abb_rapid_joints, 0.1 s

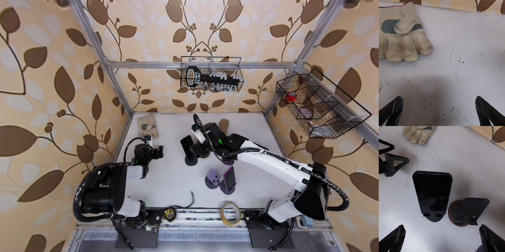R joints 49 94 80 -35 6 4, 308 21 206, 51 43 -75, 67 -74 3, 92. L joints 1 88 22 32 6 -3, 368 291 61, 84 -10 -54, -5 -99 12, 93. Camera -61 63 802, 64 1 -77, 1 -100 0
T_ROB_R: MoveAbsJ [48.7,94.2,79.9,-35.1,5.7,3.5], vmax, fine, tool0;
T_ROB_R: g_MoveTo 92.1;
T_ROB_L: MoveAbsJ [0.7,88.3,21.9,31.7,6.0,-2.8], vmax, fine, tool0;
T_ROB_L: g_MoveTo 93.2;

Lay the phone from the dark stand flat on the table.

T_ROB_R: MoveAbsJ [51.7,97.7,79.9,-27.9,8.6,9.0], vmax, fine, tool0;
T_ROB_R: g_MoveTo 93.2;
